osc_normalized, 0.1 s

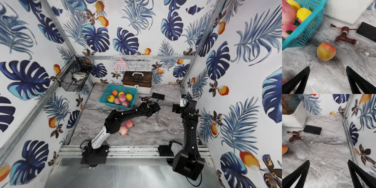R 299 -379 206, 75 -5 -66, -7 -100 -1, 93. L 337 -85 99, 64 18 -75, 28 -96 1, 90. Camera -126 -63 895, 63 1 -78, 0 -100 0

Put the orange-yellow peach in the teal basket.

[0.000, 0.000, 0.000, 0.000, 0.000, 0.000, -1.00, -0.001, 0.002, -0.003, 0.002, 0.004, 0.005, -0.95]
